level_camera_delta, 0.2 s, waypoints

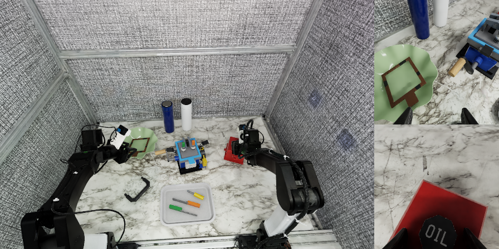R 269 786 582, -8 68 73, 100 1 9, 58. L -262 672 483, 50 59 64, 80 -2 -60, 50. Camera 885, 0 73 68, 100 1 0

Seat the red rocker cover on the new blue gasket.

R499500505501498500501 L500500500500500500499
